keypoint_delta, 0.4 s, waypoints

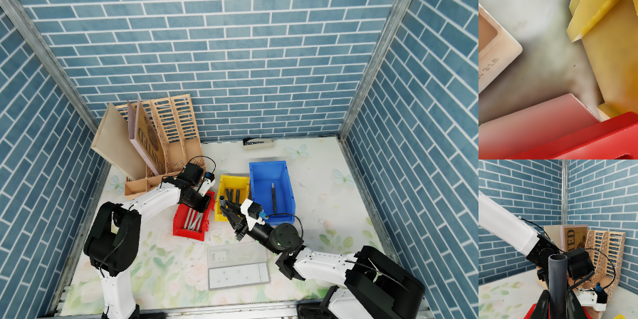R -51 624 317, -82 -24 52, 54 0 84, 14. L -154 858 442, 25 94 22, 86 -11 -50, 20. Camera 888, -2 79 62, 100 2 0

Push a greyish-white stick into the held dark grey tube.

R500500500508500512493500488 L502501500496500504503499499
